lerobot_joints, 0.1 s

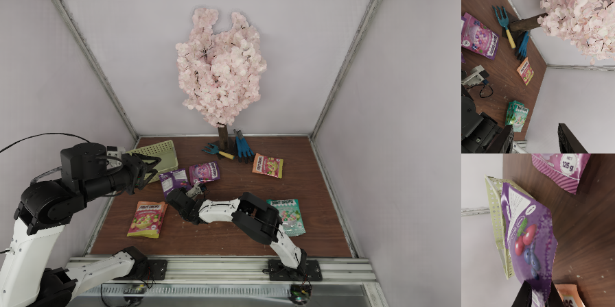R joints 67 123 82 6 29 107, 298 191 94, 72 47 -50, -41 -29 -86, 15. L joints -32 59 98 -69 2 -78, 209 169 418, 71 -48 -51, 31 -44 85, 43. Camera -125 -71 871, 65 2 -76, 1 -100 -2
{"right_j1.pos": 67.4, "right_j2.pos": 122.6, "right_j3.pos": 82.0, "right_j4.pos": 6.2, "right_j5.pos": 29.3, "right_j6.pos": 106.7, "right_grip.pos": 16, "left_j1.pos": -32.3, "left_j2.pos": 59.3, "left_j3.pos": 98.3, "left_j4.pos": -69.2, "left_j5.pos": 1.8, "left_j6.pos": -78.1, "left_grip.pos": 47}

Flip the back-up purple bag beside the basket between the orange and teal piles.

{"right_j1.pos": 69.2, "right_j2.pos": 113.5, "right_j3.pos": 78.2, "right_j4.pos": -2.4, "right_j5.pos": 34.0, "right_j6.pos": 95.0, "right_grip.pos": 0, "left_j1.pos": -32.3, "left_j2.pos": 59.6, "left_j3.pos": 98.3, "left_j4.pos": -69.1, "left_j5.pos": 1.8, "left_j6.pos": -78.1, "left_grip.pos": 48}
